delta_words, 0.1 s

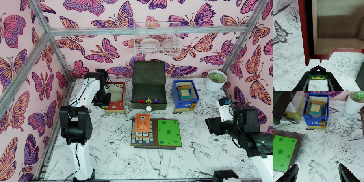R 347 650 359, -11 70 71, 99 0 15, 71. L -202 770 524, -3 100 6, 100 3 -3, 29. Camera 906, -1 77 64, 100 1 0

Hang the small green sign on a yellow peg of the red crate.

R right 0 tipaway 0 close 1 L right 3 down 5 near 2 tipnear 1 tipright 2 close 4
